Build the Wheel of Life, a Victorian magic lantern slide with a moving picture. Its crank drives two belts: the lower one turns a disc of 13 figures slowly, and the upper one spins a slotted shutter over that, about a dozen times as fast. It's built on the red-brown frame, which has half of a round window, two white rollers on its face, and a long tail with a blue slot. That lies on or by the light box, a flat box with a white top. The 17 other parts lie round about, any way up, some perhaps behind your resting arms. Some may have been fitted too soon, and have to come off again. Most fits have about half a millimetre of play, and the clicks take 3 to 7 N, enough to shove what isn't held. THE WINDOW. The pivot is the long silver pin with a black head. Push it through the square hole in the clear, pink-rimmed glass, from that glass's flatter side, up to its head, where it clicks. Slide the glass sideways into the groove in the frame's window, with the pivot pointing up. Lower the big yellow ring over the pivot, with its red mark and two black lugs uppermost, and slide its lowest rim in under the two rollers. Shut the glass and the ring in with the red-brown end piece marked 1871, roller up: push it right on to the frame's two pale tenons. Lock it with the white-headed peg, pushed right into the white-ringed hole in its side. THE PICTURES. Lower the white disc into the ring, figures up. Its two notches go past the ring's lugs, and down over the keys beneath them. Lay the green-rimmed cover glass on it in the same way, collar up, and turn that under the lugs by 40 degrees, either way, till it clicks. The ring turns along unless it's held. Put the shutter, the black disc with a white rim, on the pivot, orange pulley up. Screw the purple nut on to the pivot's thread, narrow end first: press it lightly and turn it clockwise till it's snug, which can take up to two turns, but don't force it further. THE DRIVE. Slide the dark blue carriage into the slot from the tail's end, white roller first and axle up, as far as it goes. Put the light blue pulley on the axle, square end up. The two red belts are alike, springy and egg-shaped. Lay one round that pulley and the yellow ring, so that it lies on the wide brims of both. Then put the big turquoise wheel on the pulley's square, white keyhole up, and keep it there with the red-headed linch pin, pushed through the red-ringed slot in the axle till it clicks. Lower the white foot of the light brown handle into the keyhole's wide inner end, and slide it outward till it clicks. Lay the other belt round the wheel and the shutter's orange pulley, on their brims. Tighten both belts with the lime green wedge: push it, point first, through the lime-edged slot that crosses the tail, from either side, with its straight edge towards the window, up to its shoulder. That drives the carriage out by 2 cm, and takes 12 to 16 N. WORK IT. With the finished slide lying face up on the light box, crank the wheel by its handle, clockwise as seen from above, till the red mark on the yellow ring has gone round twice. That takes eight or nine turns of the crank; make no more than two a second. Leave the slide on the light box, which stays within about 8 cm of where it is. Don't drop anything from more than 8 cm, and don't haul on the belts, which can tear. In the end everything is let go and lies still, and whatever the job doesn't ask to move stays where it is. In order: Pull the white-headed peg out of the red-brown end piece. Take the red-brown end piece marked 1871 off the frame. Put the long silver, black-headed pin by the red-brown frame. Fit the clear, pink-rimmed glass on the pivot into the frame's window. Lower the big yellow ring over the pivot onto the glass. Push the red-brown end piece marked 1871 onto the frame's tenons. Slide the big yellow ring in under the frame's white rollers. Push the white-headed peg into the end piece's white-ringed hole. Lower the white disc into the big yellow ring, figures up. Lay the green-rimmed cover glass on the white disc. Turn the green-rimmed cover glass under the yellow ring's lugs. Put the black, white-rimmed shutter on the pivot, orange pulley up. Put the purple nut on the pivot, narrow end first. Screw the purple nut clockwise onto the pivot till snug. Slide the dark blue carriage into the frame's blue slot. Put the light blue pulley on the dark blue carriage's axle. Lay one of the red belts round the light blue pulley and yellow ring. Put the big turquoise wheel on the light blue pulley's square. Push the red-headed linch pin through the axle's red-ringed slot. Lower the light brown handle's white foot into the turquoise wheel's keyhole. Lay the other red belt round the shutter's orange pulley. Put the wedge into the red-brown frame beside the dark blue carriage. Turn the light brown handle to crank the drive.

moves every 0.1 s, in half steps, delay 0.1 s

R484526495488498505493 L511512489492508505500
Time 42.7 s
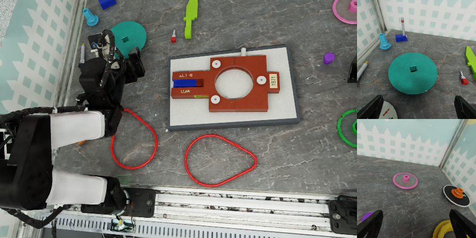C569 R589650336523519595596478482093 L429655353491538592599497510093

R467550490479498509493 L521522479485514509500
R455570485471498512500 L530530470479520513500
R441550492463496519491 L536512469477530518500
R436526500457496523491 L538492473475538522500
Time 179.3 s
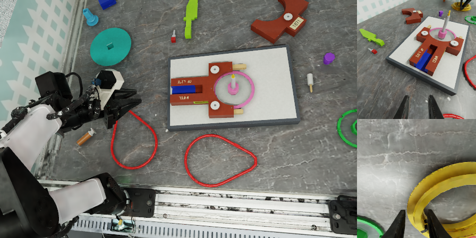C569 R605675320500600501598499519030 L445652318577548542547502412022

R500500498498500500470
R500500498498500500470
R500500498498500500489
R500500500498500500489
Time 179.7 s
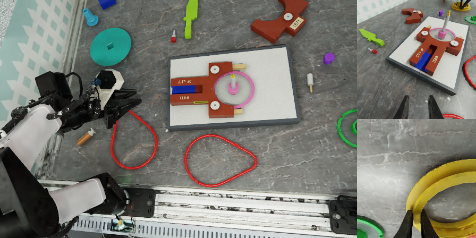C569 R605675320500600501598499519011 L445652318577548542547502412022

R500500498498500500489
hold
hold
hold
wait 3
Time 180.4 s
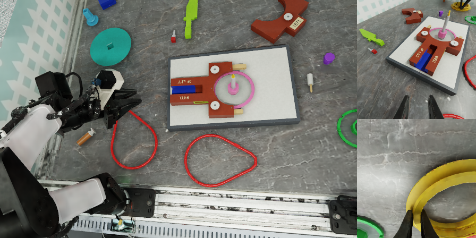C569 R605675320500600501598500519011 L445652318577548542547502412022

hold
R491474487494498500490
R484448477490494503490
R456430479492482503490
R435418490502468500490
R418418500508460497490
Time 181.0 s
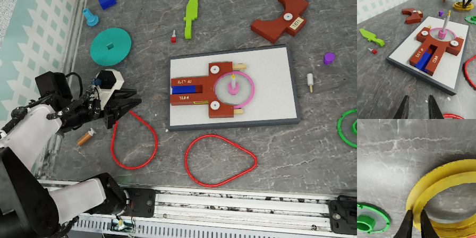C569 R600671317498600493597504524011 L445652318577548542547502412022

R414422502512456497490
R436438504512466497490
R438446502512466497490
R434446502512464499490
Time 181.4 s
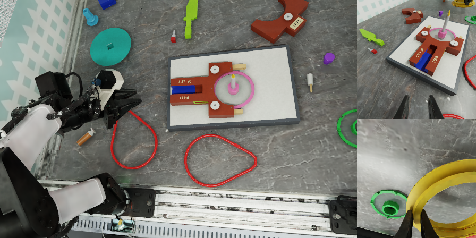C569 R587664315499600493591504542011 L445652318577548542547502412022

R444448506514468499490
R436444508514464499490
R432444507514462499490
R444450508514468499490
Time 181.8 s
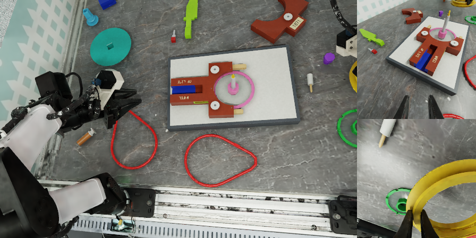C569 R576660315500600493583504556011 L445652318577548542547502412022

R436450504514464501490
R432448503512462501490
R444450506514468501490
R436450504514466503490
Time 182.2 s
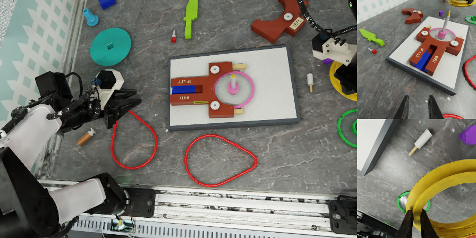C569 R565656314501600494571504570011 L445652318577548542547502412022

R432452501512464503490
R442454502512468503490
R432454501510464503490
R428456499508464503490
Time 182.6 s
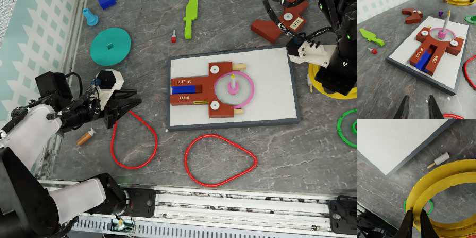C569 R555652313501600495559503581011 L445652318577548542547502412022

R438462500508468501490
R430466499506466502490
R428470497504464502490
R434470500504468502490
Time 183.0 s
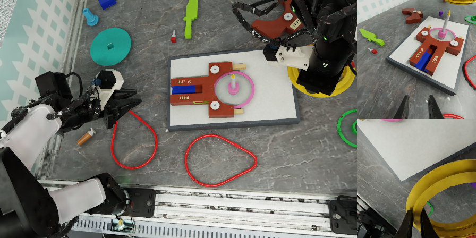C569 R544648312502600496546503589011 L445652318577548542547502412022

R428468499506466504490
R426468497506466504490
R424468499506468504490
R418470500508466505490
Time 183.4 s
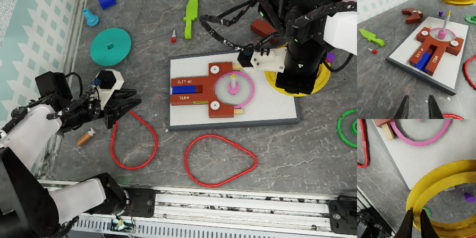C569 R532645312502600497531503595011 L445652318577548542547502412022

R416472500508468505490
R412470500508468505490
R438474502506476506490
R438486502506476506490
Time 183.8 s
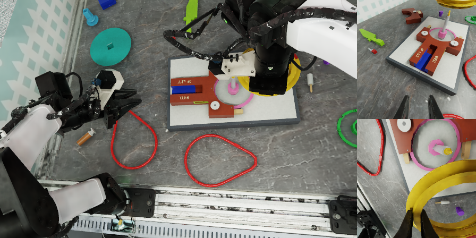C569 R518643312501600499516501599011 L445652318577548542547502412022

R434496498506476506490
R428500503508476505490
R442522502509480507490
R466534504509486507490
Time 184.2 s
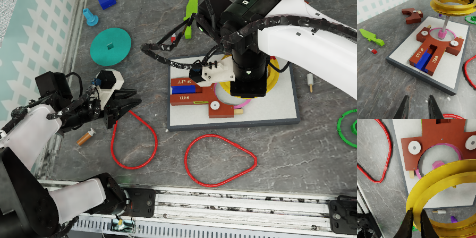C569 R510646310502600498507502600011 L445652318577548542547502412022

R481540509509490507490
R485526513509494507490
R483518515509494509490
R483518515509494509490
